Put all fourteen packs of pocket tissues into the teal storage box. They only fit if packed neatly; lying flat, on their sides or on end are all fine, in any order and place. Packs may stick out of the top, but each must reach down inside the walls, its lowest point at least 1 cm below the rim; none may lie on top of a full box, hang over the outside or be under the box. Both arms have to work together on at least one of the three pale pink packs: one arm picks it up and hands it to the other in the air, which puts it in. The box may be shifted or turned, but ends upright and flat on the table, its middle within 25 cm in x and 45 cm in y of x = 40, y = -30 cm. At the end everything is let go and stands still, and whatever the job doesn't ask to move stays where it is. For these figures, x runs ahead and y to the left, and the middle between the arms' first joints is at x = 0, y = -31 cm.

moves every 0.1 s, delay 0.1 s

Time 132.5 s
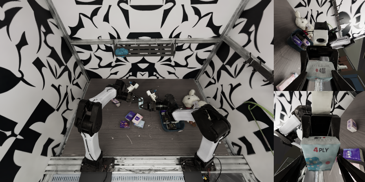C552 R502654339400500496498586551080 L507649348597513478501413452040

R499498504502502500486
R499498503501501500486
R499499501500501500493
hold
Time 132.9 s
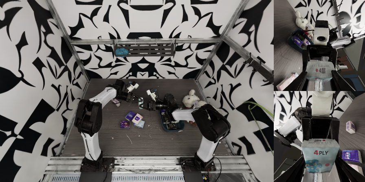C552 R502653341400500498499585552067 L507649349597514478501413451039

hold
hold
R501500499500499500466
R501500499500499500466
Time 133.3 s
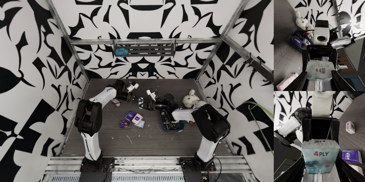C552 R502653341400500499500585553067 L507649349597514478501413451039

R501500499500499500482
R501500499500500500494
R501500499500500500494
R501500499500500500494
R501500499500499500504
hold
L499499500500500499532
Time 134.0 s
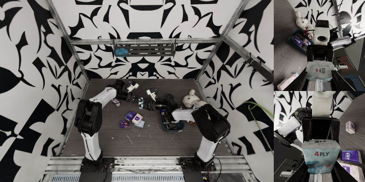C552 R502653341400500499500585552040 L507649349597514478502413451039

L499499500500500499532
L500499500500500499520
hold
hold
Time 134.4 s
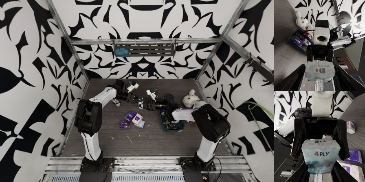C552 R502653341400500499500585552040 L507649349597514478502413451070

hold
R510501500500501499500 L489498503
R520502499500501498500 L479497505
R527505498498503491500 L466498504499498503500
